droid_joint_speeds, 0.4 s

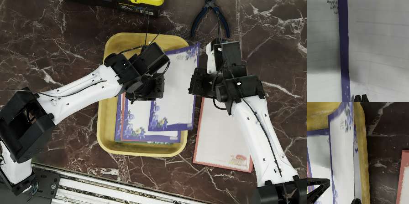R joints 22 97 75 -45 -18 23, 344 -108 127, 20 42 -89, 8 -91 -41, 0. L joints -40 115 84 -43 13 -52, 308 -6 58, 4 -35 -94, 16 -92 35, 0. Camera 74 -53 1078, 20 4 -98, 21 -98 0

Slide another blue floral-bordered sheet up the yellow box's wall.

[-0.45, 0.00, 0.38, -0.50, -0.48, -0.31, 1.00, 0.06, 0.08, 0.39, -0.64, -0.28, 0.12, 1.00]
